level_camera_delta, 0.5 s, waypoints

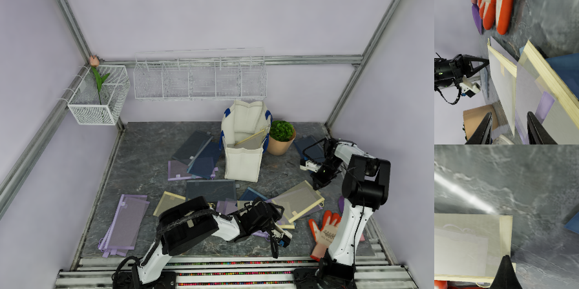R 443 885 470, -13 98 -18, 83 20 52, 0. L 245 845 341, 76 47 45, -41 88 -24, 39. Camera 900, 0 78 63, 100 0 0

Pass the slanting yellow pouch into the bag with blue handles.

R498510497498500501500 L499500503501500500501
